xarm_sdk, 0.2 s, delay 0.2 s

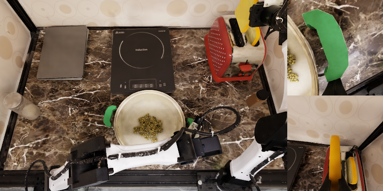R 527 -377 345, 84 5 -54, 9 -100 4, 11. L 131 -165 67, 28 -20 -94, -50 -86 4, 0. Camera -6 -8 847, 40 0 -92, 0 -100 -1
right.set_servo_cartesian([526.8, -376.7, 344.6, 175.7, -57.0, 8.5])
right.set_gripper_position(96)
left.set_servo_cartesian([131.4, -165.2, 67.1, 177.8, -20.3, -29.5])
left.set_gripper_position(0)

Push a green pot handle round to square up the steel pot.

right.set_servo_cartesian([530.6, -385.0, 327.3, 179.7, -54.4, 2.8])
right.set_gripper_position(92)
left.set_servo_cartesian([154.8, -166.7, 65.0, 180.7, -21.2, -25.2])
